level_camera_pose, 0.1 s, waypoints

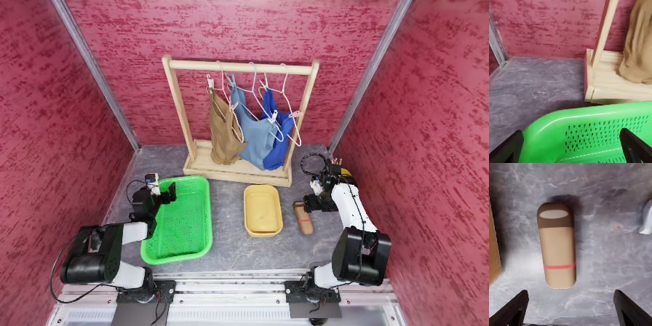R 324 774 404, -1 99 15, 100 0 8, 87. L -343 776 512, 1 27 96, 100 -7 1, 96. Camera 899, 2 77 64, 100 -3 0
R581693351499599515600500508087 L414694378501527596600493501096

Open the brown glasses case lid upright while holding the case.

R575702355500600499599500512085
